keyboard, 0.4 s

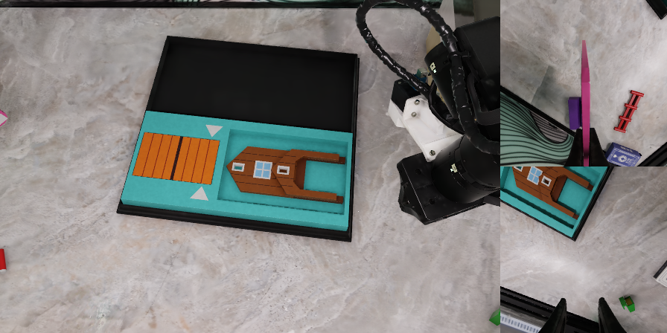R 187 536 266, -14 97 20, 93 6 36, 29. L -425 545 381, 15 98 14, 60 2 -80, 4. Camera 731, -1 87 50, 100 1 0

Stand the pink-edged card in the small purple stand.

R> a1 r1 L> a26 f27 w4 k4 q1 j6 x4
